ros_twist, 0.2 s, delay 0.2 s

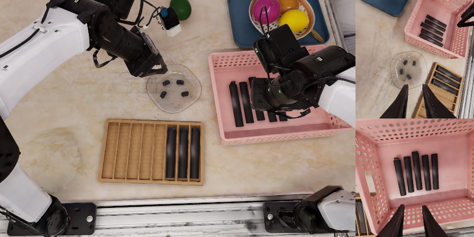R 264 -206 126, 27 -6 -96, -4 -100 5, 31. L 343 49 156, 7 -59 -80, -88 -41 23, 23. Camera -5 16 710, 36 -2 -93, -1 -100 1

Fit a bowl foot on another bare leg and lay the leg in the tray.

right_twist: {linear: {x: 0.073, y: -0.152, z: -0.087}, angular: {x: -0.02, y: 0.02, z: 0.03}}
right_gripper: {position: 0.030}
left_twist: {linear: {x: -0.007, y: -0.087, z: -0.161}, angular: {x: 0.10, y: -0.22, z: -0.25}}
left_gripper: {position: 0.022}
